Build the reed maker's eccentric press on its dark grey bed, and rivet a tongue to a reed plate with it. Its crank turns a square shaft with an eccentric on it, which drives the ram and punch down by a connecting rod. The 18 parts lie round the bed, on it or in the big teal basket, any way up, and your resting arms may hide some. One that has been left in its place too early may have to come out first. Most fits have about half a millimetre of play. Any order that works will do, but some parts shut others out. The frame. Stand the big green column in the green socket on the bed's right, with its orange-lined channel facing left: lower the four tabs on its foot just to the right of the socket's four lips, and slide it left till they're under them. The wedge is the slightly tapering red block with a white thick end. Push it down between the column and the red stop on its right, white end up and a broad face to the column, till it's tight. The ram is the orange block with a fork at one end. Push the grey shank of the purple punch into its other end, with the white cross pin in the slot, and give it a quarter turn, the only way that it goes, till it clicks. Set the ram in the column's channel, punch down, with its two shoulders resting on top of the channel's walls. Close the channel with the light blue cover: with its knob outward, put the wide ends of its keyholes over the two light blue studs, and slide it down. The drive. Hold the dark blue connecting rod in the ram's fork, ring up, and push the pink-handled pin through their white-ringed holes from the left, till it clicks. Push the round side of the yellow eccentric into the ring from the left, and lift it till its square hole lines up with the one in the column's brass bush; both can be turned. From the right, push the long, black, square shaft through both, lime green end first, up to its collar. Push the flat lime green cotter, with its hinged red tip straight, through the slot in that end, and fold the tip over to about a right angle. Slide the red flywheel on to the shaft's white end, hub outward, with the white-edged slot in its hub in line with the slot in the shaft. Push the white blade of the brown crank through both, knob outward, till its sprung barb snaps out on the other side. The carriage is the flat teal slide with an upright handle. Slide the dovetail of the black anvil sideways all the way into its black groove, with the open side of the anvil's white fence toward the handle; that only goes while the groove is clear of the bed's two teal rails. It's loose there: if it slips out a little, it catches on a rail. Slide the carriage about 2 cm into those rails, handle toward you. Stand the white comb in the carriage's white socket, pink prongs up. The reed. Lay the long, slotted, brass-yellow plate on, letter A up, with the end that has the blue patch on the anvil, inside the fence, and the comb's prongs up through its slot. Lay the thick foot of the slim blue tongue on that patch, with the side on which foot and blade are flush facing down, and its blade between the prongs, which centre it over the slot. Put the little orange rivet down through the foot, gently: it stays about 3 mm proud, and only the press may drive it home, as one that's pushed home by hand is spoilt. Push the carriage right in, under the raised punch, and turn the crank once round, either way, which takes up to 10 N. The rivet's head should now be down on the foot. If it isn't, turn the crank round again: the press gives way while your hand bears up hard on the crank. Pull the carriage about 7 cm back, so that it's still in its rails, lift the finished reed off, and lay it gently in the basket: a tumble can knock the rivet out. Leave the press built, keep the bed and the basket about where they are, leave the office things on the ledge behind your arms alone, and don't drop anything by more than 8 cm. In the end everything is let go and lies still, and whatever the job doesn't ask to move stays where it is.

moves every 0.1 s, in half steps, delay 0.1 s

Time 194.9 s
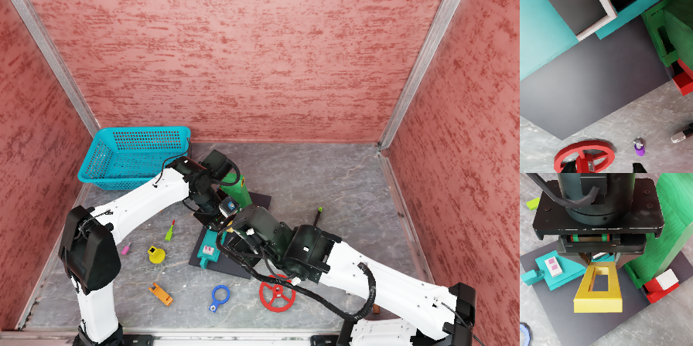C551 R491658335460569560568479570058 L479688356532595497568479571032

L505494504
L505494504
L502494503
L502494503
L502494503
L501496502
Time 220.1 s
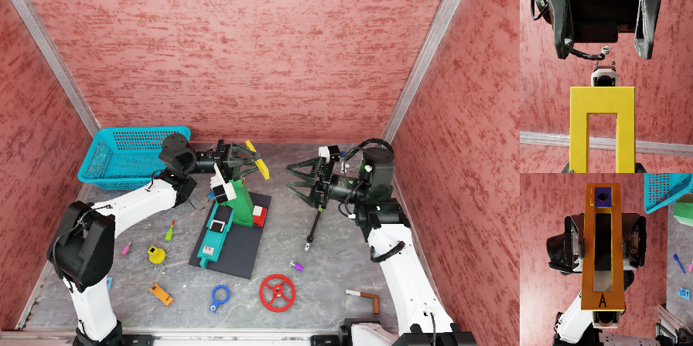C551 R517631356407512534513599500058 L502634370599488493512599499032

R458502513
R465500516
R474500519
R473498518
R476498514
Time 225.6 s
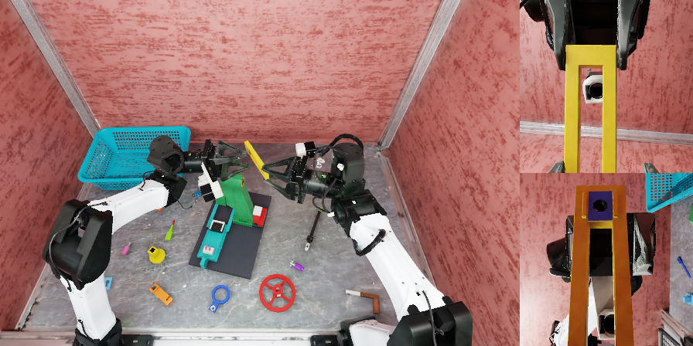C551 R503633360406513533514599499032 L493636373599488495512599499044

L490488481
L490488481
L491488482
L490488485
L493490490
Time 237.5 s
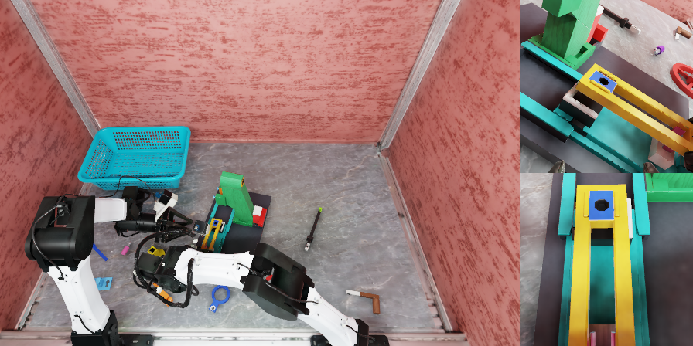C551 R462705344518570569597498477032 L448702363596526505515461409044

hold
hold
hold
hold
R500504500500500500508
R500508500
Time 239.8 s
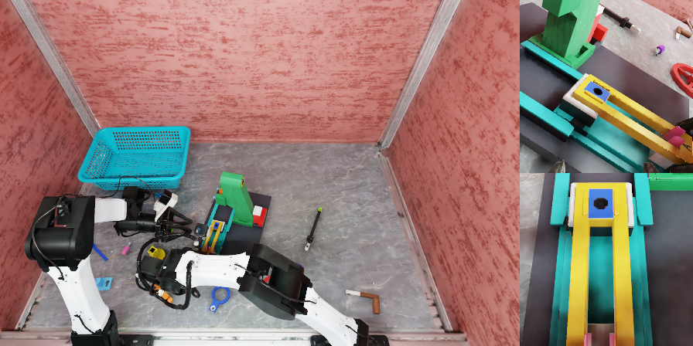C551 R462709344519570569597497477044 L448702363596526505515461409044

R497494499
R499488491
R499480484
R493468471
R489454462
R485444455
R486442454
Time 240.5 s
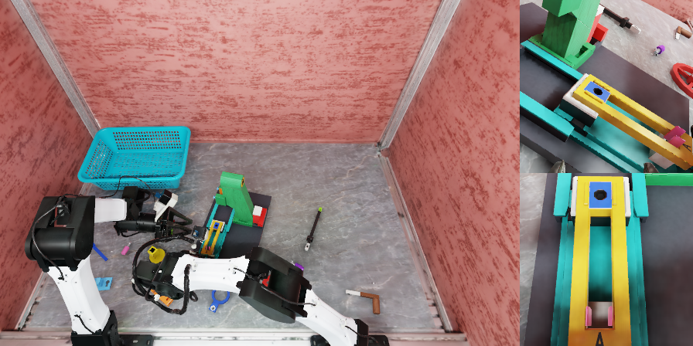C551 R460705339518570569597497477044 L448702363596526505515461409044

R496454469
R503470483
R511486495
R509488499
R504490499
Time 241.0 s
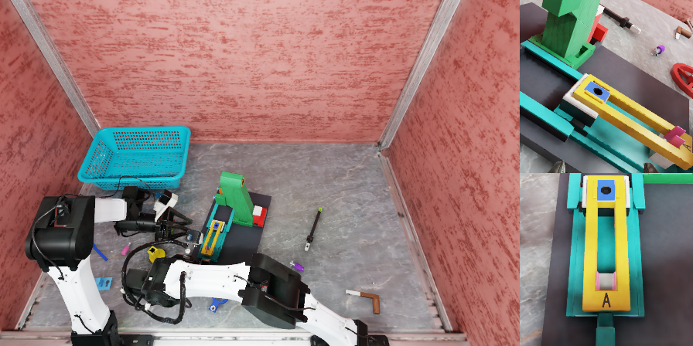C551 R460701335518570569597497477044 L448702363596526505515461409044

R503488501
R501490502
R500490500
R498490501
R498490501
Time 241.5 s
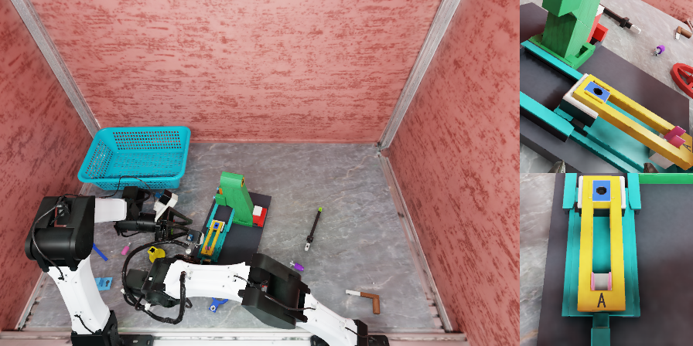C551 R460701335519570569597497476044 L448702363596526505515461409044

R498490501
R498490501
R498490501
R498492501
R498492501
R498492501
R498492501
R500494500
R500496500
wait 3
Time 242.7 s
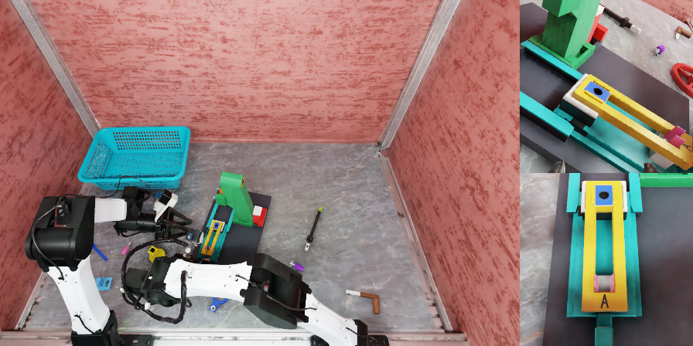C551 R460699335518570569597498476044 L448702363596526505515461409044

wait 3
L479494504499484506494
L457486507498470511494
L441482505497456514500
L434480512497450514500
L437488513494448513500
L439494516494448513500
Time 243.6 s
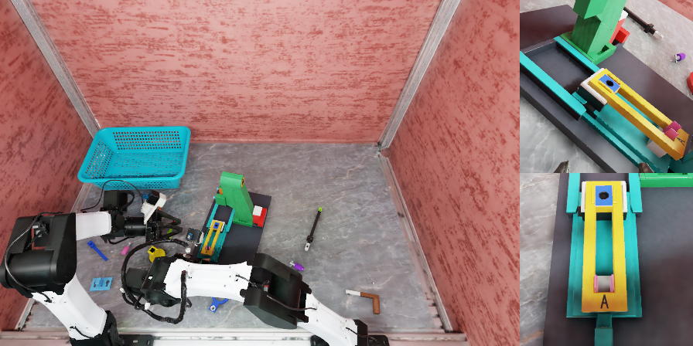C551 R460699335518570569597498476044 L439698361591533526538461416039

L439496516494446513500
L439496516494446513500
L439498516496444512500
L439498516496444512500
L441500515496444512500
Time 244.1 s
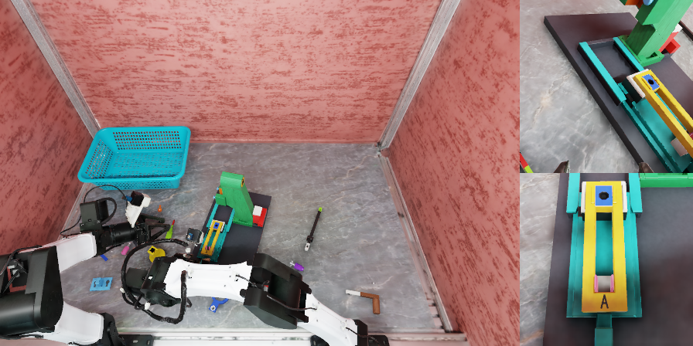C551 R460699335518570569597498476044 L430695361575541551565463434039

L442500517497442514500
L442500517497442514500
L443502516497442514500
L445502515497442514500
L444504513497440514500
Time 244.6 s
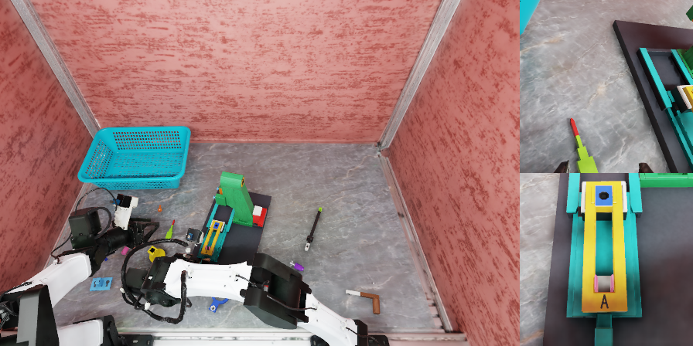C551 R460699335518570569597498476044 L421694361552548571586468460039

L446506512499440513500
L442506510499438513500
L439508509499438513500
L437506506500438514500
L435510503500436514500
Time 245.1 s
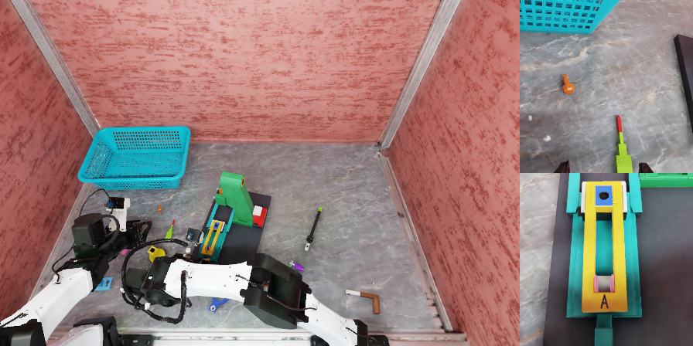C551 R460699335518570569597498476044 L414694361524553581596475489039

L433516496500436514500
L430518491499436513500
L426516489500434514500
L422516484502434513500
L421518482503436515500
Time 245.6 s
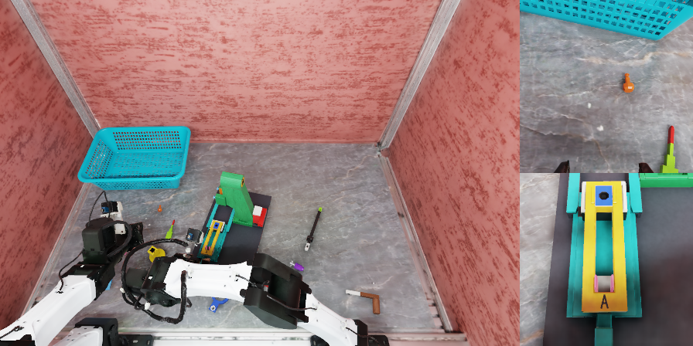C551 R460699335518570569597498476044 L406697360493556582597483520039

L417520476503436515500
L417520476503436515500
L416524471503436515500
L414526468504436517500
L416524467505440516500
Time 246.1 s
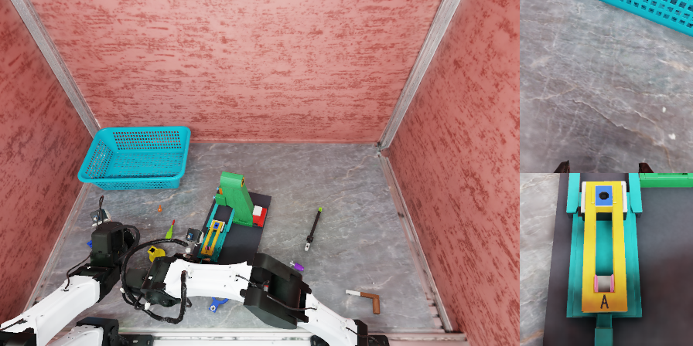C551 R460699335518570569597498476044 L394703354462558572586493551039

L422518470508446516500
L433510475510454515500
L447504482510464512500
L453502483511468509500
L457502483508472509500
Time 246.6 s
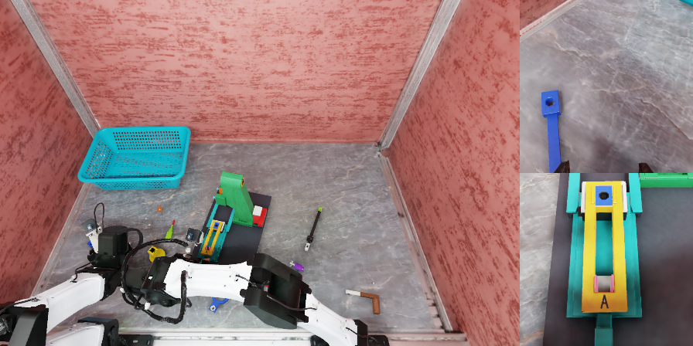C551 R460699335518570569597498476044 L386707350445555562574498567039

L461506480507474510500
L465508480506476508500
L468508480506478508500
L468508480506478508500
L468506480504478509500
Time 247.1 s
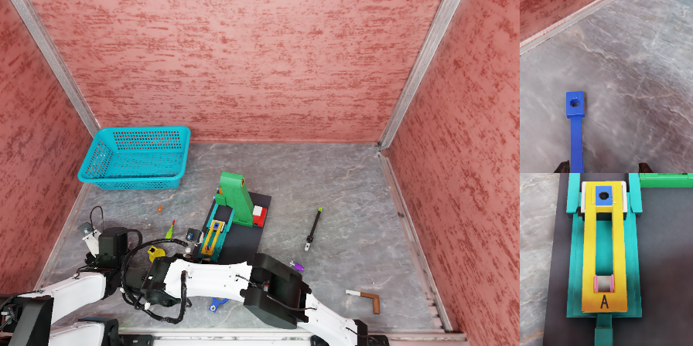C551 R460699335518570569597498476044 L382708348439554558568499573039

L469506482504480509500
L474502486506484508500
L478500488506486508500
L481500489504488507500
L483500489504488507500
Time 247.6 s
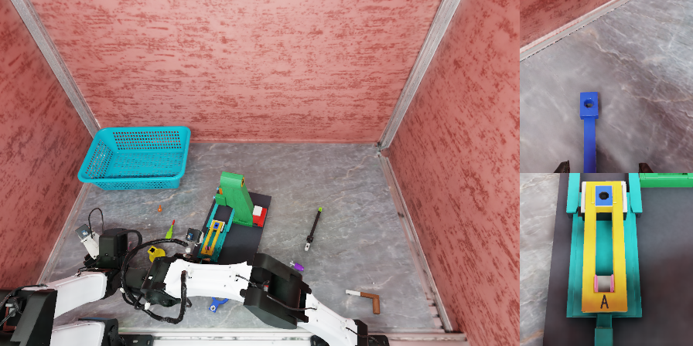C551 R460699335518570569597498476044 L381709348436553556565500576039

L483500489504490507500
L483500489503490508500
L485500491502492506500
L489496495502494503500
L494496499
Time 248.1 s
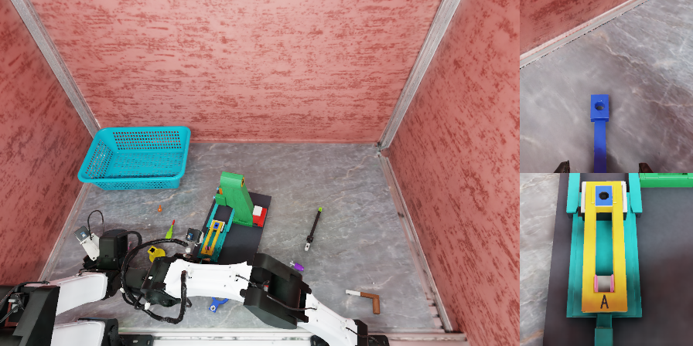C551 R460699335518570569597498476044 L379709346433551554562500578039

hold
hold
hold
hold
L487506513
L473508528503502501500
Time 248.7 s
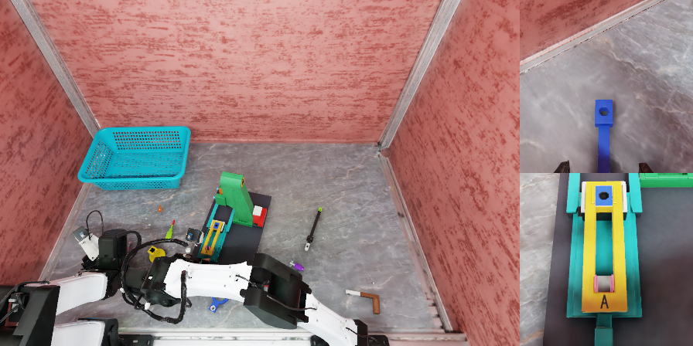C551 R460699335518570569597498476044 L378709346431550553561500579038

L463514539
L468510550504508499500
L483496550507512500500
L489488553510512501500
L490488554512512499500
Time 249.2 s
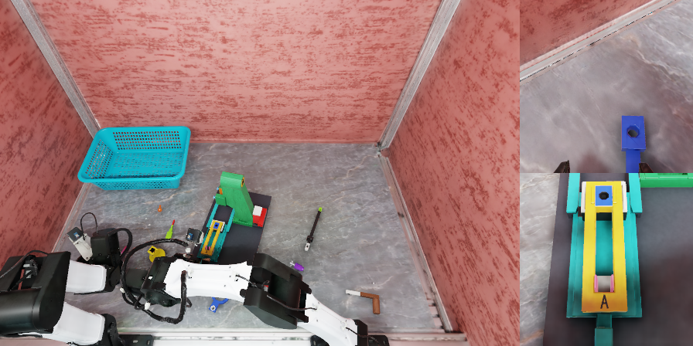C551 R460699335518570569597498476044 L370714348429551549558503581038

L489496548509510499500
L488498544506510498500
L493494543507510500500
L494492542507510500500
L495496539507510500500
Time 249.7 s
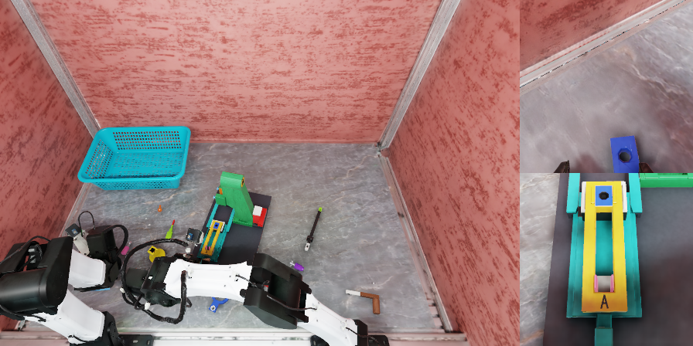C551 R460699335518570569597498476044 L367716352430551549559503581038

L494496535506510498500
L495496532506508498500
L497494531506508498500
L500494529504508499495
L502492528504508499495
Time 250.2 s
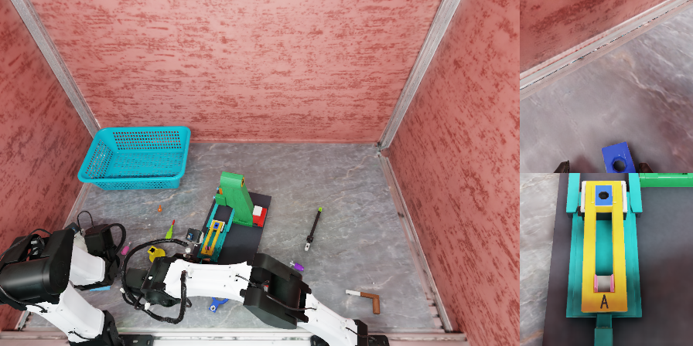C551 R460699335518570569597498476044 L365717353430551550559502581037

L505492526504508499494
L504492524504508499494
L504492524504508499494
L504492524504508499494
L503492519504506499494
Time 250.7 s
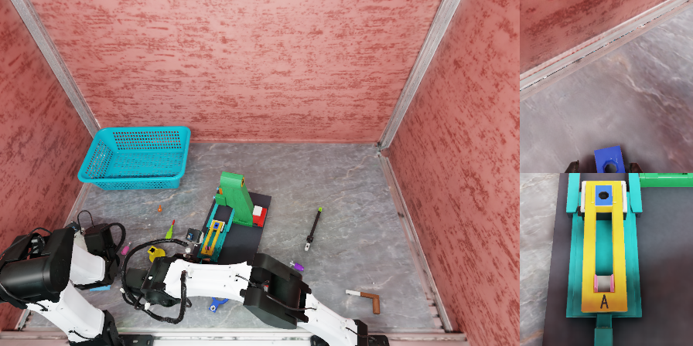C551 R460699335518570569597498476044 L365717355431551551560501580026

L502494513502504499495
L502498506
hold
hold
L501502497
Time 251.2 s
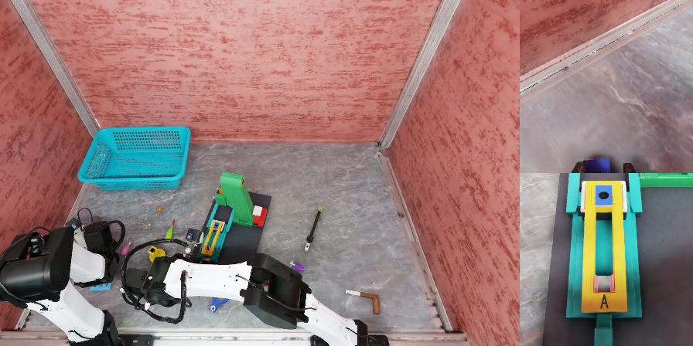C551 R460699335518570569597498476044 L366716357432550554562500579022

L499502496497500499495
L501502497500500500495
L501500497500500500494
L501500497500500500494
L500500500500500500494
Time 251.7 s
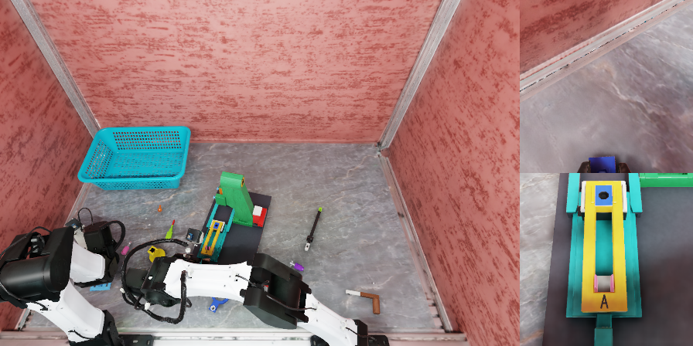C551 R460699335518570569597498476044 L366716356432550553562500579015

L500500500500500500495
L500500500500500500495
L500500500500500500495
L502500499500500500507
hold
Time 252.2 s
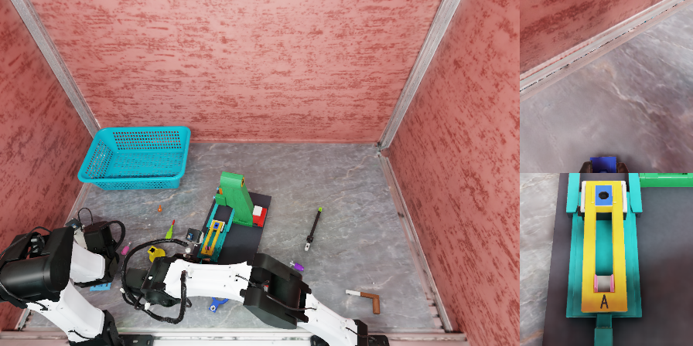C551 R460699335518570569597498476044 L366716356432550553562500579015

hold
hold
R504492502494496516500 L504492495497500499500
R506486506487492530500 L509486492494500499500
R509472506480488547500 L518466488
R492440513479486566500 L523450487497502499500
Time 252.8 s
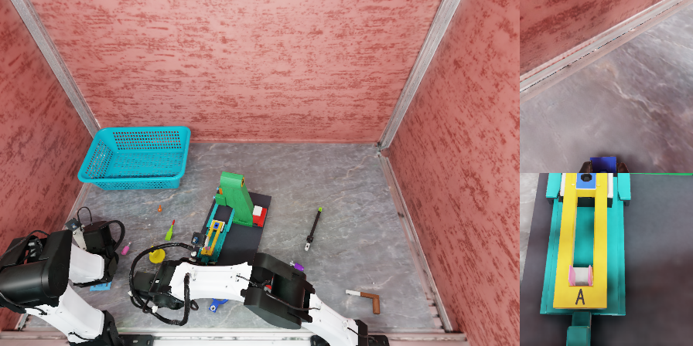C551 R465705334517573566598497479044 L366714355432551553562501579015

R479430516481486570500 L546448489497510499500
R473442513484484566500 L562456488496516501500
R469458508485484558500 L572470489493520500500
R476470507484482552500 L577484485491522501500
R478466510486482552500 L577492485491522501500
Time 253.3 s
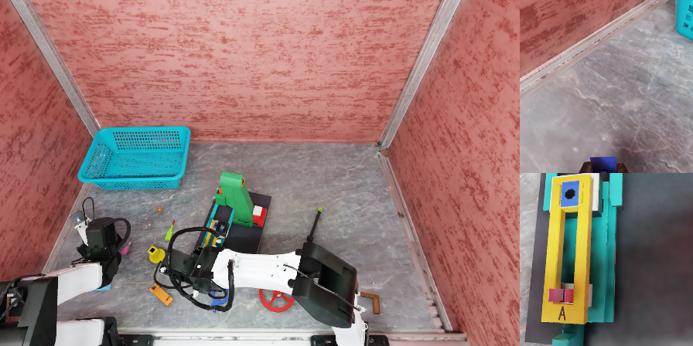C551 R470700337494581558596521481044 L379702356441549564573499568015

R477456513488482554500 L577496485491522501500
R477452515489482555500 L577498485492522503500
R475450517490482557500 L576496488494522502500
R477452515490482557500 L577492493495522503500
R478452514491480556500 L577488497497522502500
